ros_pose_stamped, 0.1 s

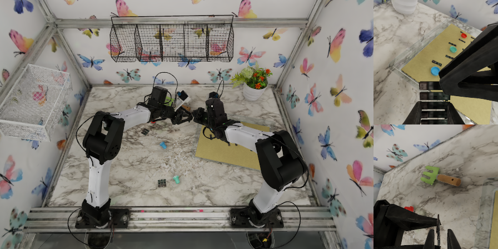R 426 -77 144, 73 43 -53, 7 -82 -57, 14. L 428 -39 117, 14 -87 -47, -92 -29 27, 31. Camera -142 -29 878, 57 0 -82, 0 -100 0
right_pose: {position: {x: 0.4260, y: -0.0769, z: 0.1437}, orientation: {x: -0.870, y: 0.088, z: -0.390, w: 0.289}}
right_gripper: {position: 0.0144}
left_pose: {position: {x: 0.4284, y: -0.0392, z: 0.1168}, orientation: {x: 0.728, y: -0.451, z: 0.337, w: 0.392}}
left_gripper: {position: 0.0311}

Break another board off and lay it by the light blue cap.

right_pose: {position: {x: 0.4271, y: -0.0768, z: 0.1458}, orientation: {x: -0.867, y: 0.103, z: -0.386, w: 0.297}}
right_gripper: {position: 0.0139}
left_pose: {position: {x: 0.4284, y: -0.0392, z: 0.1168}, orientation: {x: 0.729, y: -0.450, z: 0.337, w: 0.391}}
left_gripper: {position: 0.0202}
